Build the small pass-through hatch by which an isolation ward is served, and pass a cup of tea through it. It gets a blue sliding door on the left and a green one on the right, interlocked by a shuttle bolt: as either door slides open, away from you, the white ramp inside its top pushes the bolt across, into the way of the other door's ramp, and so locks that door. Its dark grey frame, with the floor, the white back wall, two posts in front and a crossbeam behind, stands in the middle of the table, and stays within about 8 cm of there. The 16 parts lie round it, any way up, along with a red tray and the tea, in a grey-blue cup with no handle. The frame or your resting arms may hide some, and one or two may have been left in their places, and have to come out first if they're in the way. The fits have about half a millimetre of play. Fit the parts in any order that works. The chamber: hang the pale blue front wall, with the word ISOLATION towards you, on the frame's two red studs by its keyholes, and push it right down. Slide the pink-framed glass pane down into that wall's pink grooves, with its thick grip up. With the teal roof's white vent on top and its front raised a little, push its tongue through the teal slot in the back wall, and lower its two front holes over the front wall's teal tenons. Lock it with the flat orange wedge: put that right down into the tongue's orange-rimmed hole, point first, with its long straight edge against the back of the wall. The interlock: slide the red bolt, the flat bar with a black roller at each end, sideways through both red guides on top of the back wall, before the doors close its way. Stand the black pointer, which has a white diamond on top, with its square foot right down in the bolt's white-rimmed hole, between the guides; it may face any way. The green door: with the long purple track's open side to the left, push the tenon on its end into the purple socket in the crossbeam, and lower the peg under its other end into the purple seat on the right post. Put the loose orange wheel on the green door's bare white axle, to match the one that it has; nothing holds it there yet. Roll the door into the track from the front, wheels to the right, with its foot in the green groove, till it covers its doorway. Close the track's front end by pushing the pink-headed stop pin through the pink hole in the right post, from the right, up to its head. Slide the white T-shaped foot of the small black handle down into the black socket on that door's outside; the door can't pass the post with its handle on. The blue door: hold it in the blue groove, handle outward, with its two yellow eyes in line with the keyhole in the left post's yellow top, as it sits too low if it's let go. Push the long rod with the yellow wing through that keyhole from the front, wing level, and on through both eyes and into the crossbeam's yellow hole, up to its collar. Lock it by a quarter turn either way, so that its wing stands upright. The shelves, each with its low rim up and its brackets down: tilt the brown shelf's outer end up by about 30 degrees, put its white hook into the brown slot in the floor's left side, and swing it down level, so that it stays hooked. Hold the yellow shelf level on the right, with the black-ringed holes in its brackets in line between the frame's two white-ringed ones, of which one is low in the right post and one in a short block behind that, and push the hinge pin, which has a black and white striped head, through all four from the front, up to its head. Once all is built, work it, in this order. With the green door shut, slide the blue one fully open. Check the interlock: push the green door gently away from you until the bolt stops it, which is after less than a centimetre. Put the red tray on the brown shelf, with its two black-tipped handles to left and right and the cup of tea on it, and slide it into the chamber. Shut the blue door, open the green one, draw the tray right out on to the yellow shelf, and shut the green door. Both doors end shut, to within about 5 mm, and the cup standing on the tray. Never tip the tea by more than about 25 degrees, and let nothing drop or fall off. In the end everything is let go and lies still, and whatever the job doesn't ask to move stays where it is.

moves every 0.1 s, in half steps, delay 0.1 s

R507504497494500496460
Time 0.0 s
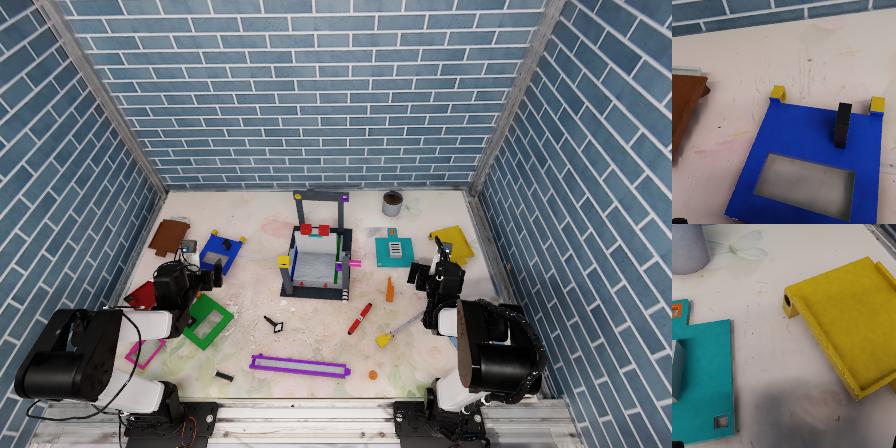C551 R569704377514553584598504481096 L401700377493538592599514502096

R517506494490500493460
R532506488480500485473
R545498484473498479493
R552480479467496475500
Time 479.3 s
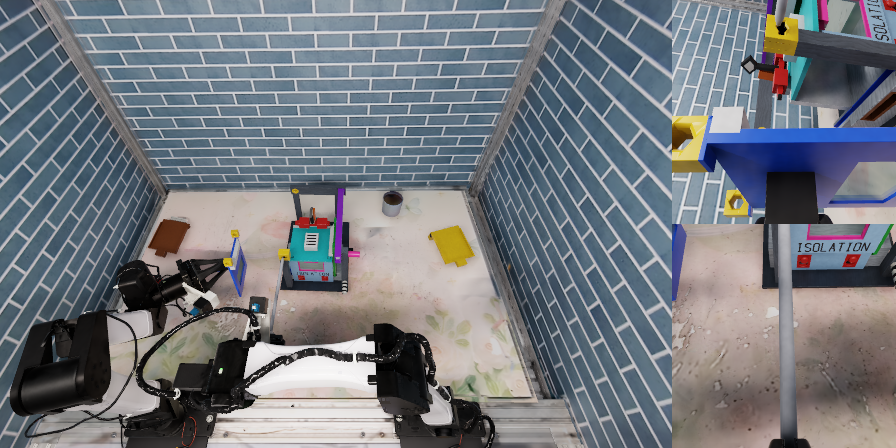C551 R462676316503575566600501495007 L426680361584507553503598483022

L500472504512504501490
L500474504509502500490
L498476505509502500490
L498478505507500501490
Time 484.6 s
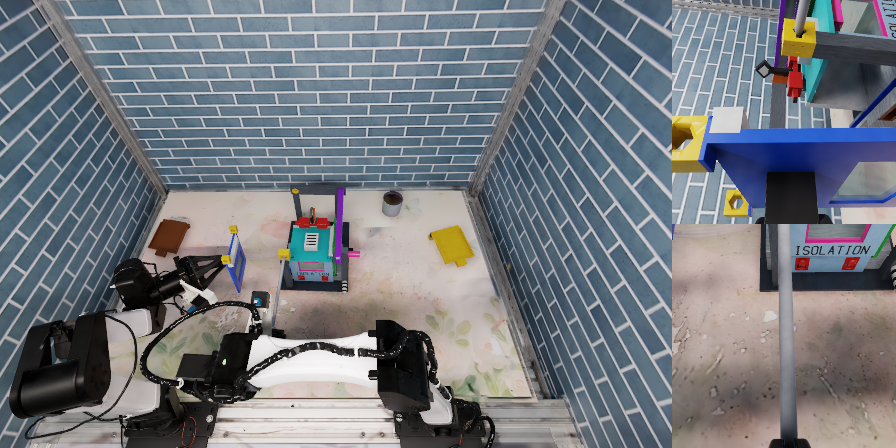C551 R463677319504576565600500494007 L426676362585504552503599488022

R501500502498500501493
R500500504
R500500509
R500500511
R499500513
R498500516
R499498513
R500498509
R498498505
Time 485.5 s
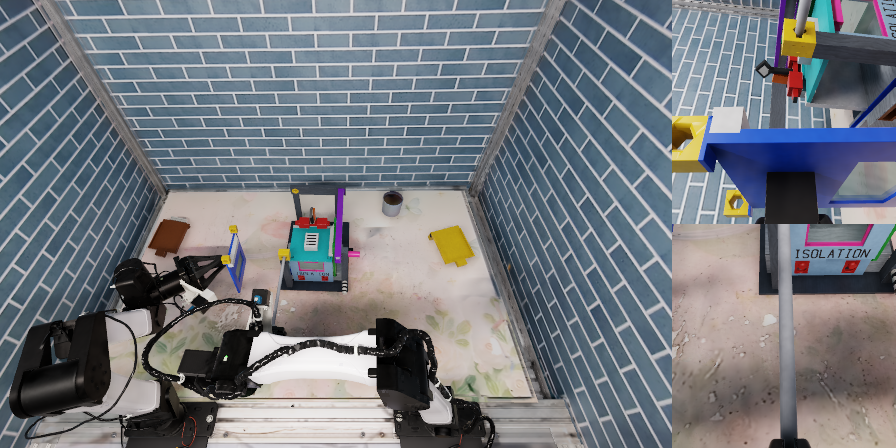C551 R463677320504576565600500494007 L426676362585504552503599488022

R500498504
R500498504
hold
hold
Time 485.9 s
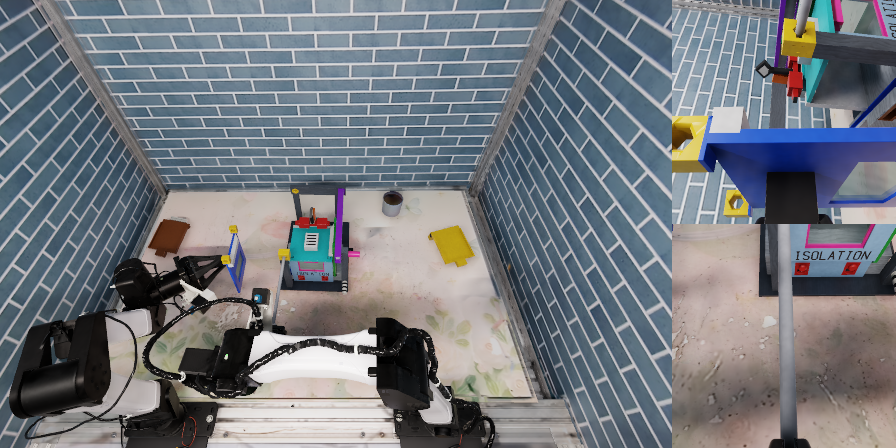C551 R463677321504576565600500494007 L426676362585504552503599488022

R497498499
R498498496
hold
hold
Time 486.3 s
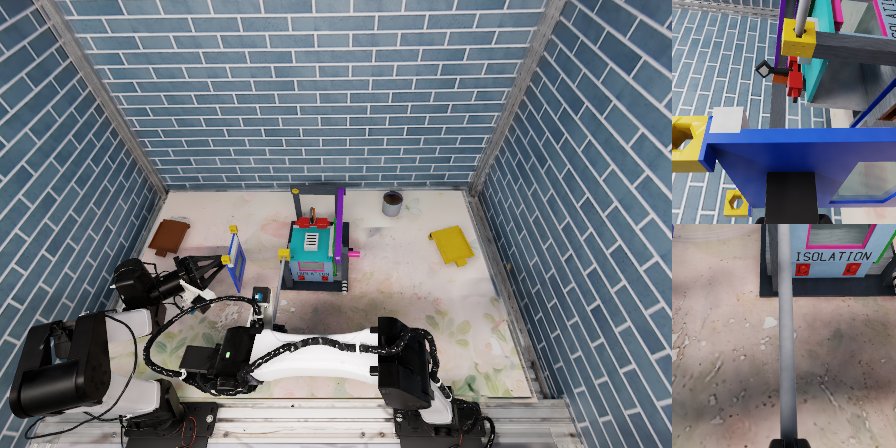C551 R463677321503576565600500495007 L426676362585504552503599488022

hold
hold
hold
L511500515501502502490
L522500530503504503490
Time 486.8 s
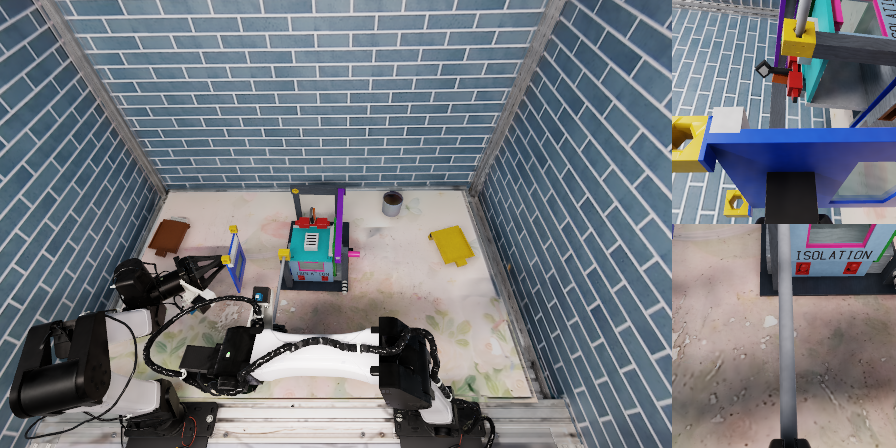C551 R463677321503576565600501495007 L426676362585504552503599488022

L525500537505506502490
L528500533508506503490
L525496526510504502490
L523492522512504503490
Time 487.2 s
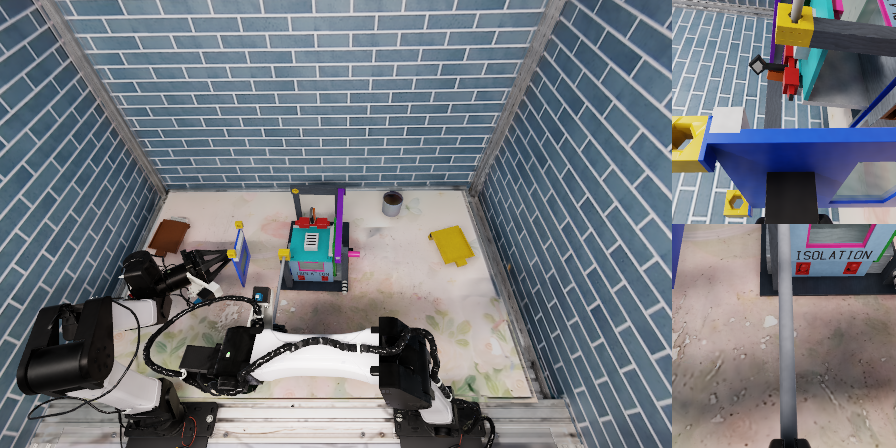C551 R463677321503576565600501495007 L428678368586505551502599487022

L522490521512504503490
L521490523512504501490
L523492522512504501490
L523494522512504501490
